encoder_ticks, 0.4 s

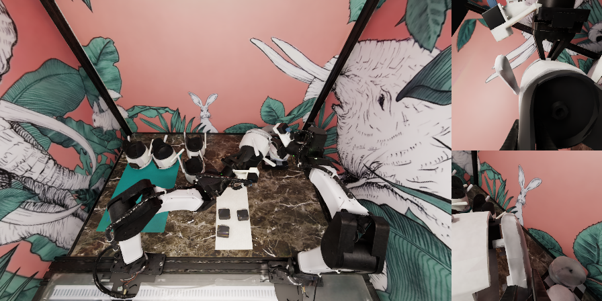R joints -3 89 68 -1 -45 -33, 450 -209 277, 70 66 -26, 71 -64 28, 14. L joints -52 109 58 65 -16 75, 364 -90 272, 78 -57 24, -2 -41 -91, 17. Camera -56 -34 795, 64 3 -77, 6 -100 1
2018,3062,2826,2040,1535,1672,14,1458,3285,2709,2790,1868,2899,17

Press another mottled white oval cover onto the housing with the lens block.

2045,3062,2828,2030,1540,1671,0,1459,3288,2711,2801,1835,2893,0
